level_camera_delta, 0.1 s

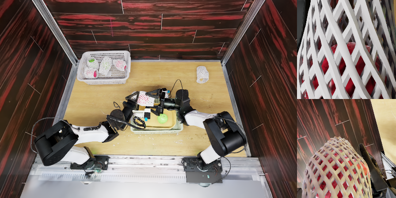R -16 718 388, -98 7 19, -1 94 -35, 88. L -71 714 411, 46 2 89, 0 100 -2, 71. Camera 916, -2 87 49, 100 2 0

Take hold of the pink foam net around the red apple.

R495496508503502501501 L500500500500500500495
